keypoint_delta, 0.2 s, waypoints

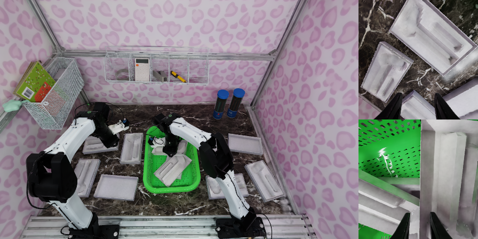R -33 802 443, -2 100 -7, 20 7 98, 25. L -322 735 471, 3 98 21, 66 14 -74, 44. Camera 876, 1 77 64, 100 -1 0

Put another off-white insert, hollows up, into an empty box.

R501504500498500501499500501 L499500499499499504505501498
